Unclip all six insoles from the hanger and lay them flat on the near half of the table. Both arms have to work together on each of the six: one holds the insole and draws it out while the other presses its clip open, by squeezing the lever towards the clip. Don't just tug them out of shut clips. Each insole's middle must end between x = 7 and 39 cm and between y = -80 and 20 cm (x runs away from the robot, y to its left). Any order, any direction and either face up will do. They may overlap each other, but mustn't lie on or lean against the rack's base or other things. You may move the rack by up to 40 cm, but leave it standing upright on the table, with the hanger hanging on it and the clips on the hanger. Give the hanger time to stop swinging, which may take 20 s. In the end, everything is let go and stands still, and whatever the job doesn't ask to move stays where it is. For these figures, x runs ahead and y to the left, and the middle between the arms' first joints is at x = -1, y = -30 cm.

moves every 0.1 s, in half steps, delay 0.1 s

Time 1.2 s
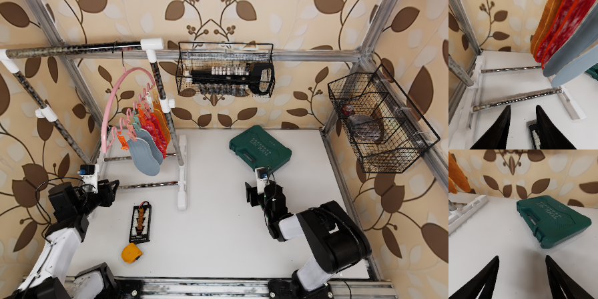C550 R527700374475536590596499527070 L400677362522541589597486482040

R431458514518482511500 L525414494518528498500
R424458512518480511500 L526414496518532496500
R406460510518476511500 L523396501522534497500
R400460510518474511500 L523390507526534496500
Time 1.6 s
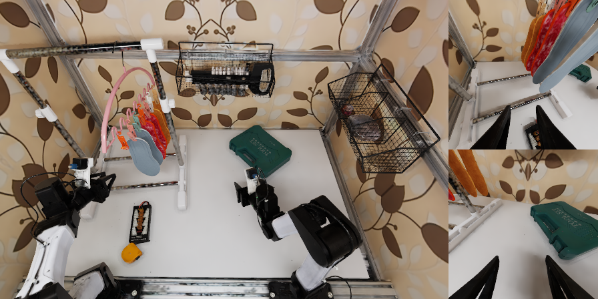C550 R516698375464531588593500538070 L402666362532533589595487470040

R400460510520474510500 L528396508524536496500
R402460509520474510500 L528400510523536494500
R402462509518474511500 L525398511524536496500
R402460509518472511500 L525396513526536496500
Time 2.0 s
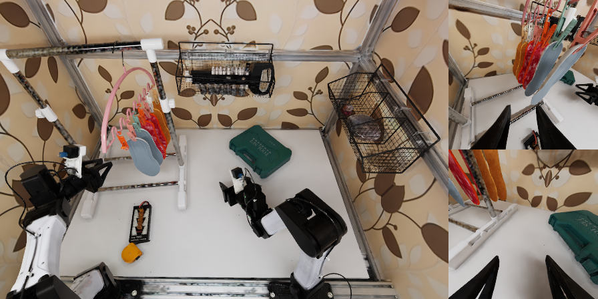C550 R501697375451525584587501550070 L404652364546523586589489456040

R402460509520472510500 L523394513528534497500
R402464509520472510500 L523394511528534497500
R400468510518474509500 L523392511528534497500
R400468510518474509500 L525394511528532497500
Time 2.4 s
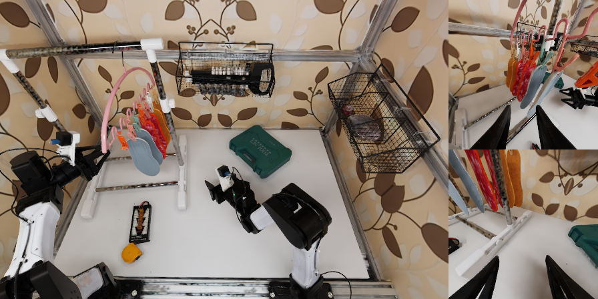C550 R487695376440519578579501561070 L406639368558513580581492442040

R408470515515478508500 L523406507525528498500
R421476522515482506500 L520422502521524499500
R436482523512488504500 L518434498517522501500
R447488519509490503500 L516446499515518499500
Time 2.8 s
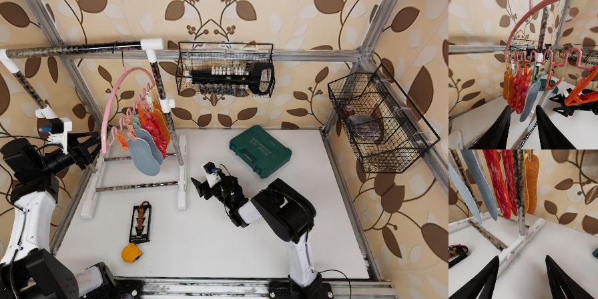C550 R473692380432513572573501569070 L407629370566504575575496434040

R459492511507492502500 L516458497511514501500
R466494511504494501500 L513466496509510501500
R470498512 L511472494507508502500
R473498513 L509474495507506502500
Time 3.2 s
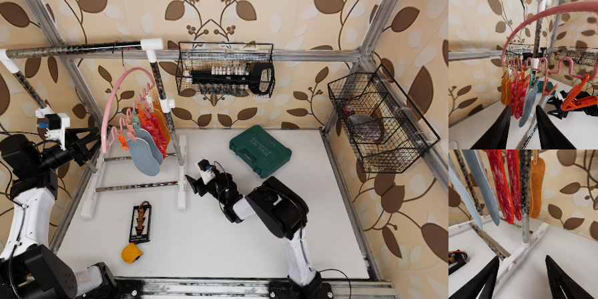C550 R468691382430510570571500571070 L408626371570502572572498430040

R475502513 L507478496507506502500
R477502512 L507478496507506502500
R477504512 L505482496505504503500
R478502509 L504490499
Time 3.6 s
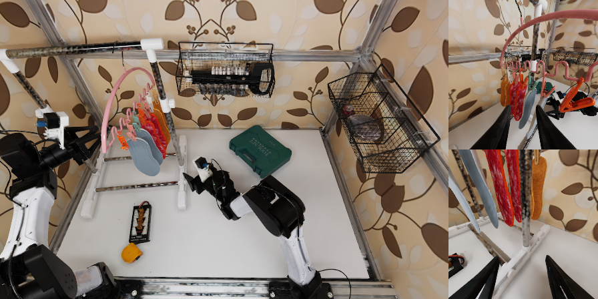C550 R466691385429510570570500571070 L408624370571501571571500429040

R481502506 L502496499
R486500502
R487500500
R489500499
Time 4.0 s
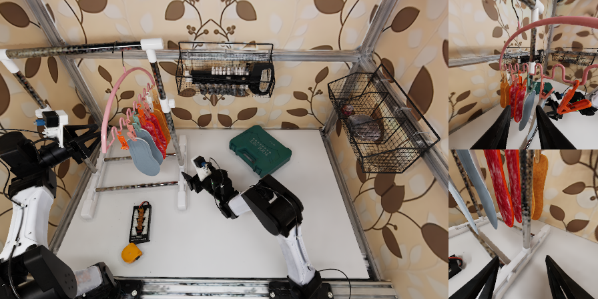C550 R465691386429510570570500571070 L409622370572500570570501428040

R489500499
R489500499
R490498501
R494498502
hold
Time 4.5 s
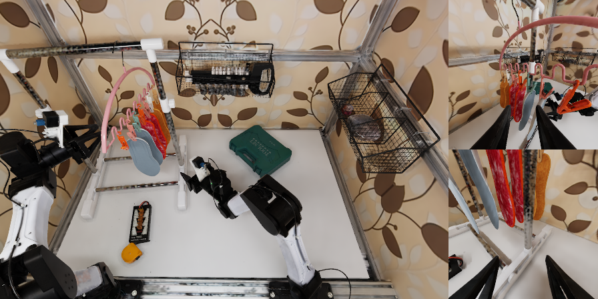C550 R463692385429510569570499572070 L409622370572500570570501428040

hold
hold
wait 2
R492502515
R482506529
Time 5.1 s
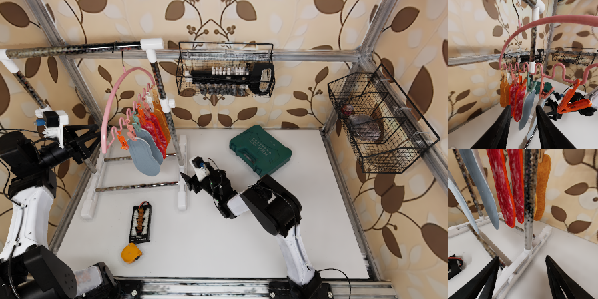C550 R463692386429510569570499572070 L409623370572500570570500428040

R468512550
R465520560
R476520548
R479520539
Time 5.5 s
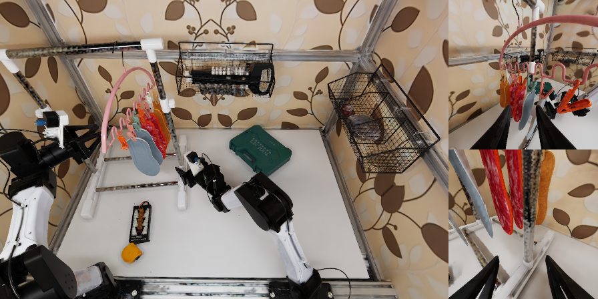C550 R457692393428508569569499572070 L409623370572500570570500428040

R482516535
R481512538
R483514533
R493516523
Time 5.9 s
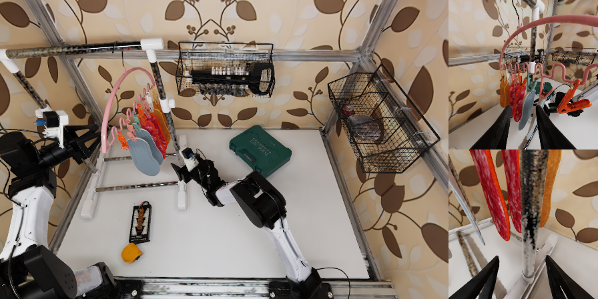C550 R452693398428508569569499572070 L409623370572500570570500428040

R496516520
R496512518
R494508519
R494508519
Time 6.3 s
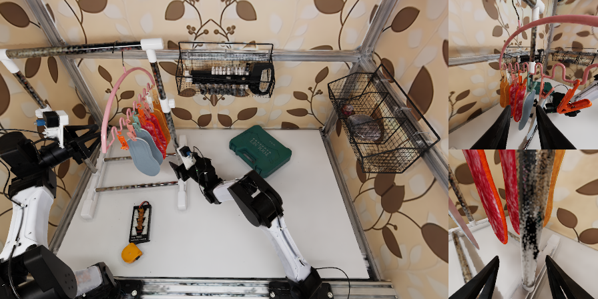C550 R449695401428509569569499572070 L409623370572500570570500428040

R496510518
R495510516
R499510511
R503508508
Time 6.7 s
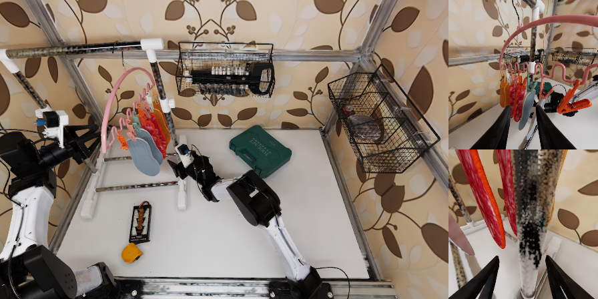C550 R448695403428509569569499572070 L409623370572500570570500428040

R506508506
R506506506
R506506506
R506504506
R504504505
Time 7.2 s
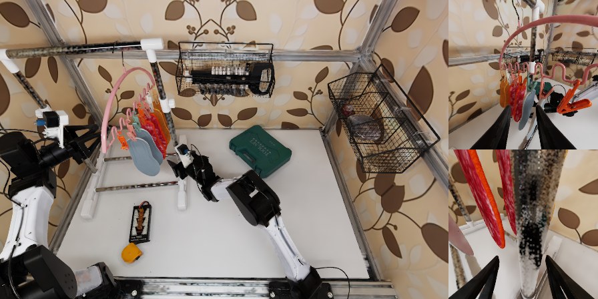C550 R448695403428510569569499572070 L409623370572500570570500428040

R504502505
R504502505
R503500503
hold
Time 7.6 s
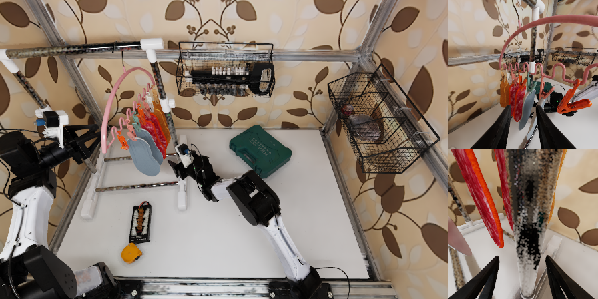C550 R448696403428510569569499572070 L409623370572500570570500428040

hold
hold
hold
R500500500500500500460
R500500500500500500460
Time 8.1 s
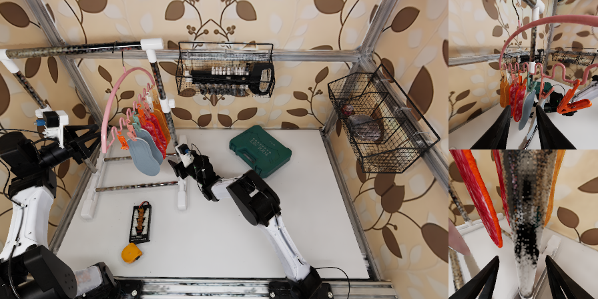C550 R448696404428510569569499572061 L409623370572500570570500428040

R500500500500500500460
R497500499500500500469
R494500496500498500478
R497500497498498501479
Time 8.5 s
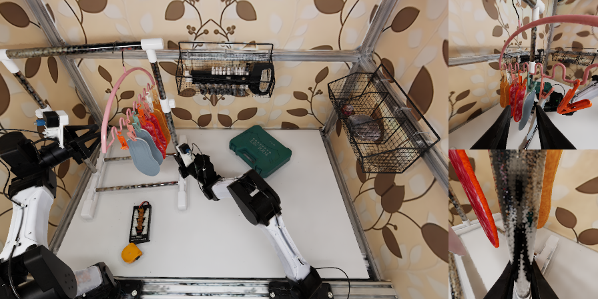C550 R449696405429510570570498572022 L409623370572500570570500428040

R497500497498500501479
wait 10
R498500494 L501500497500502500500
R499500490 L503500495
R502500480 L504500486500506500500
R505500469 L508500479500508500500
R513500456 L518500467500514500500
R519502448 L524500458500516500500
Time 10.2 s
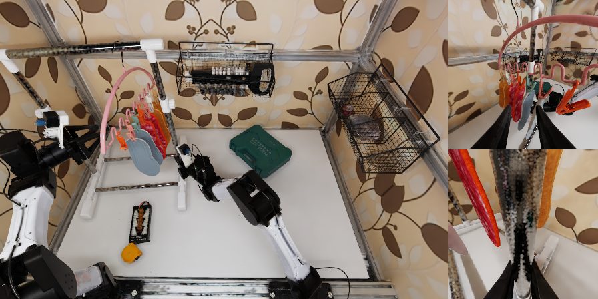C550 R449696403430510571571498571022 L410623369573500568568500427040

R532502443498500501490 L537502452499518498500
R542500442 L544508450497520499500
R556500448498502501490 L558514458497524497500
R566500457 L568514465495526497500
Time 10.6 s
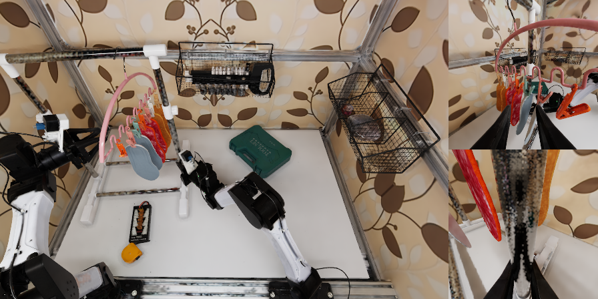C550 R453696395431510572572498570022 L414621364577500563563503423040

R576500469498504501490 L578516474495526497500
R585500478 L578512481495526497500
R590500485 L578514487495524497500
R597500495498506501490 L574514495495520497500
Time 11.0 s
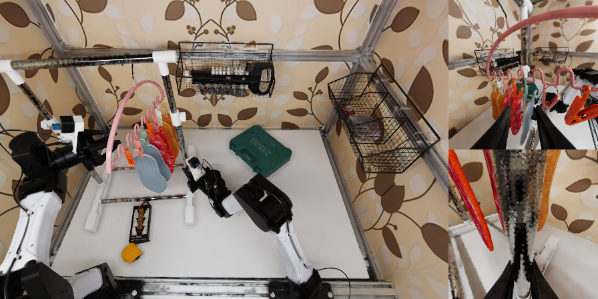C550 R461696388430510571571498570022 L426621361586500550550503414040

R597500502498506501490 L568516503495518497500
R592500505498508501490 L558516508493514498500
R578500508498510501490 L538514513494508500500
R573500510498510501490 L531508511496504499500
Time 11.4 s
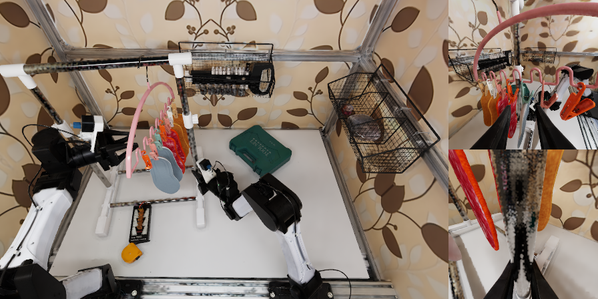C550 R470696386429510570570498572022 L438623360592500539539501408040

R567500512498510501490 L526502508498504501500
R568500514498512501490 L527502506500506500500
R561500514496512501490 L519502506
R559500514496512501490 L517502507
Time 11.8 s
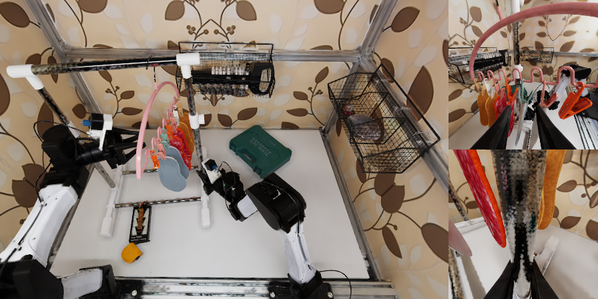C550 R474696386429509569570498572022 L442623361593500536536500407040

R559500514496512501490 L516500505500502500500
R561500514496512501490 L518498504502504499500
R559500514496514501490 L516498505
R557500515496514501490 L515500506502504499500
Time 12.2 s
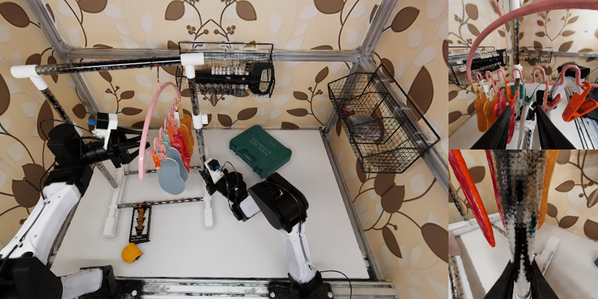C550 R477696386428509569569498572022 L445623362594500534534500406040

R556500515496514501490 L512498504
R553500514496514501490 L508496504
R551500515496514501490 L504496501
R547500514496514501490 L503496501
